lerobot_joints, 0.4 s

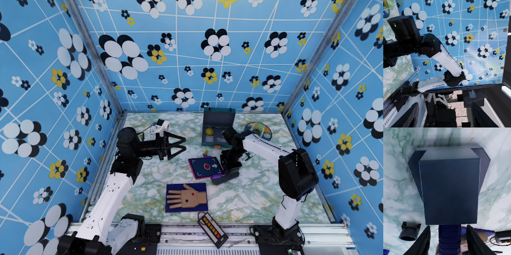R joints 29 107 78 -59 -16 97, 286 -101 66, -11 25 -96, -93 -36 2, 45. L joints -8 59 48 14 73 -86, 231 105 362, 14 -99 0, -11 -1 99, 65. Camera -119 67 883, 64 0 -77, 1 -100 0
{"right_j1.pos": 28.6, "right_j2.pos": 107.0, "right_j3.pos": 77.7, "right_j4.pos": -59.4, "right_j5.pos": -15.7, "right_j6.pos": 97.1, "right_grip.pos": 49, "left_j1.pos": -8.5, "left_j2.pos": 58.6, "left_j3.pos": 48.1, "left_j4.pos": 13.9, "left_j5.pos": 72.8, "left_j6.pos": -86.1, "left_grip.pos": 71}

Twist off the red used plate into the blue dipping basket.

{"right_j1.pos": 27.5, "right_j2.pos": 106.9, "right_j3.pos": 76.7, "right_j4.pos": -58.7, "right_j5.pos": -19.9, "right_j6.pos": 94.6, "right_grip.pos": 0, "left_j1.pos": -8.5, "left_j2.pos": 58.6, "left_j3.pos": 48.1, "left_j4.pos": 13.9, "left_j5.pos": 72.8, "left_j6.pos": -86.1, "left_grip.pos": 71}
